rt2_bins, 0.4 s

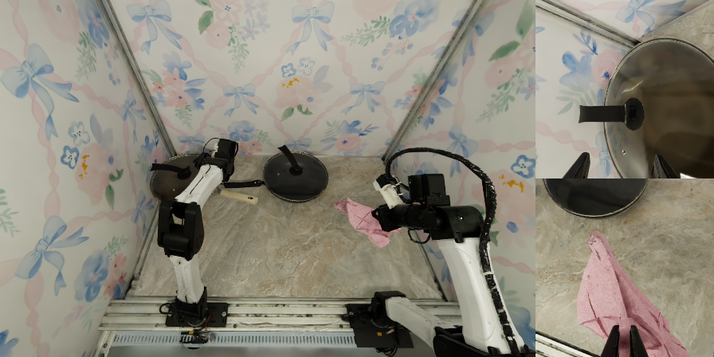R 232 -264 289, 53 19 -82, 34 -94 0, 9. L 497 346 209, 52 70 -49, 3 -59 -81, 54. Camera -118 78 882, 63 -1 -77, 1 -100 1

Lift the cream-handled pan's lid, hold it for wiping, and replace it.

0 128 128 128 128 128 128 255 131 139 125 129 129 133 106
